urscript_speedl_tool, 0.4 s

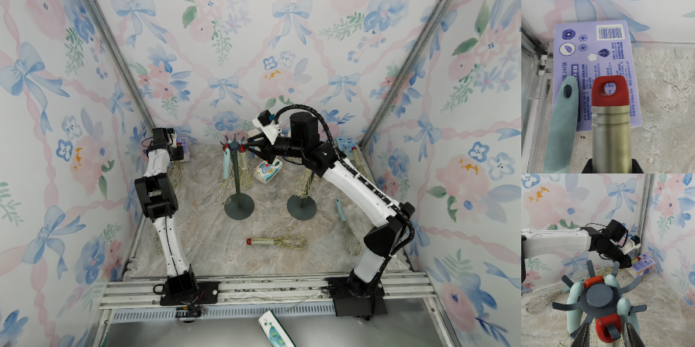R -21 495 489, -91 25 34, 35 3 93, 25. L -392 813 721, -5 77 64, 100 -1 9, 26. Camera 913, 2 80 60, 100 -3 0

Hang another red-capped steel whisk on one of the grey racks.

speedl(in_tool([-0.016, 0.009, 0.015, 0.01, -0.02, 0.03]), a=5) # right
rq_move(184) # right
speedl(in_tool([0.033, 0.024, -0.112, -0.01, 0.08, 0.03]), a=5) # left
rq_move(255) # left
